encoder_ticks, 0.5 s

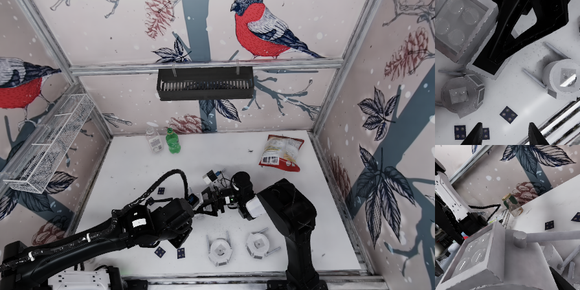R joints 31 116 45 68 -74 33, 257 34 145, -26 97 -1, 78 21 -59, 78. L joints -61 72 62 -57 -11 -19, 162 72 175, 35 -24 -90, -64 -77 -4, 44. Camera -97 -62 895, 65 2 -76, 0 -100 -3
2404,3372,2561,2822,1203,2420,78,1348,2867,2753,1401,1923,1827,44

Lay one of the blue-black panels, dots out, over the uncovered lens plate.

2404,3372,2561,2822,1203,2420,66,1170,2906,2595,1476,1688,1321,45
